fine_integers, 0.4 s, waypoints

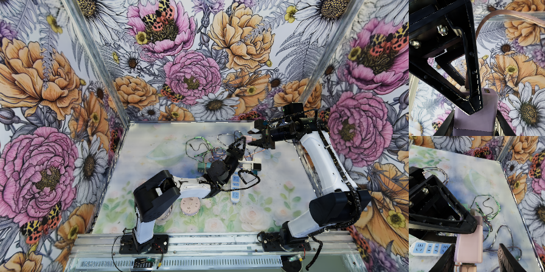R 333 -150 326, 26 79 -55, 95 -13 27, 47. L 327 -119 313, 78 -54 31, 26 -17 -95, 41. Camera -127 57 887, 64 -2 -76, -1 -100 1
33304,-15039,32637,-17237,-17419,-11820,4733,32672,-11927,31333,-6908,13275,-18282,4080

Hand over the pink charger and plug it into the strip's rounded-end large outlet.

32808,-14590,32723,-17300,-17449,-11901,3958,32658,-11831,31234,-6860,13247,-18228,0
